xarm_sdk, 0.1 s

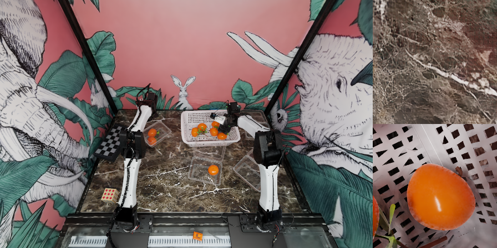R 553 -189 66, 49 19 -85, 82 -43 37, 79. L 579 314 90, 37 36 -85, 68 -74 -2, 79. Camera -122 61 882, 64 -1 -77, 0 -100 1
right.set_servo_cartesian([552.6, -189.0, 65.7, 156.4, -21.3, 71.3])
right.set_gripper_position(712)
left.set_servo_cartesian([579.1, 314.5, 90.5, -178.9, -31.2, 42.1])
left.set_gripper_position(712)

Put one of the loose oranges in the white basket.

right.set_servo_cartesian([537.3, -188.4, 67.5, 160.5, -19.4, 70.3])
right.set_gripper_position(717)
left.set_servo_cartesian([579.1, 314.7, 90.3, -178.8, -31.3, 42.1])
left.set_gripper_position(721)
